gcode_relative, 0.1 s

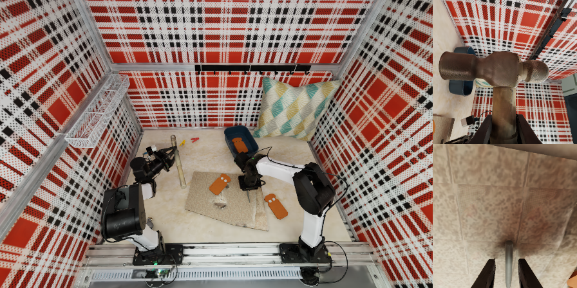R 287 -97 34, 2 1 -100, 9 -100 -1, 23. L 394 258 222, 76 -65 2, 4 7 100, 21. Camera -123 75 884, 64 -1 -76, -1 -100 1

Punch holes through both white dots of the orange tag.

T1 G91 G1 X0.0 Y0.1 Z-1.1 A0.0 B0.2 C0.0 S21.8
T2 G91 G1 X0.0 Y0.0 Z0.0 A0.0 B0.0 C0.0 S0.0
